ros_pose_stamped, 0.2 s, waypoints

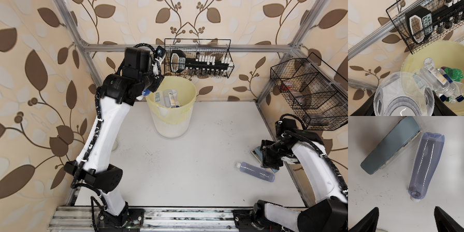R 228 -353 143, 15 0 -99, -96 25 -15, 75. L 452 157 450, 89 -12 -43, -32 -84 -44, 58. Camera -57 63 802, 63 1 -77, 1 -100 0
right_pose: {position: {x: 0.2275, y: -0.3530, z: 0.1434}, orientation: {x: -0.610, y: 0.789, z: -0.046, w: 0.060}}
right_gripper: {position: 0.0749}
left_pose: {position: {x: 0.4523, y: 0.1567, z: 0.4499}, orientation: {x: -0.803, y: 0.268, z: -0.523, w: 0.101}}
left_gripper: {position: 0.0580}

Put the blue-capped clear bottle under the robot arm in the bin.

right_pose: {position: {x: 0.1927, y: -0.3701, z: 0.1161}, orientation: {x: -0.542, y: 0.841, z: 0.000, w: -0.001}}
right_gripper: {position: 0.0758}
left_pose: {position: {x: 0.4540, y: 0.1615, z: 0.4652}, orientation: {x: -0.794, y: 0.244, z: -0.548, w: 0.098}}
left_gripper: {position: 0.0341}
